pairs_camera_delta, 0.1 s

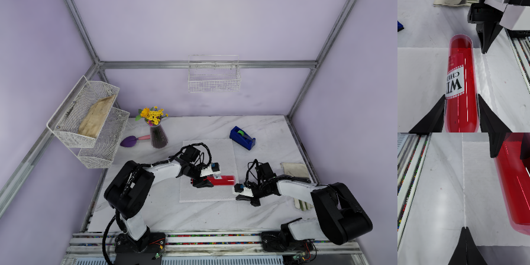R 189 314 852, -69 49 53, -4 -76 65, 1. L 58 232 865, 72 48 51, -1 74 -68, 49. Camera 882, 0 -64 -77

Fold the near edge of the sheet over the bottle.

R: position x=+7 y=+1 z=-2 rotation rx=-0.5 ry=-0.2 rz=+1.1 grip=-1 | L: position x=+7 y=+10 z=+20 rotation rx=+3.5 ry=-1.4 rz=-1.1 grip=-43
